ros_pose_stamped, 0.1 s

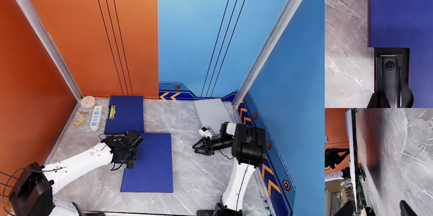R 308 -239 66, -6 93 -35, 2 -35 -94, 55. L 257 117 90, 29 4 -96, -3 -100 -5, 6. Camera -56 -40 835, 65 -2 -76, -2 -100 1
right_pose: {position: {x: 0.3083, y: -0.2391, z: 0.0656}, orientation: {x: -0.821, y: -0.024, z: 0.020, w: 0.569}}
right_gripper: {position: 0.0551}
left_pose: {position: {x: 0.2567, y: 0.1166, z: 0.0904}, orientation: {x: -0.989, y: 0.019, z: -0.147, w: 0.023}}
left_gripper: {position: 0.0058}

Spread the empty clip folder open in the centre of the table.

right_pose: {position: {x: 0.3092, y: -0.2390, z: 0.0677}, orientation: {x: -0.821, y: -0.020, z: 0.017, w: 0.570}}
right_gripper: {position: 0.0558}
left_pose: {position: {x: 0.2642, y: 0.0474, z: 0.0870}, orientation: {x: -0.980, y: -0.022, z: -0.196, w: -0.004}}
left_gripper: {position: 0.0000}
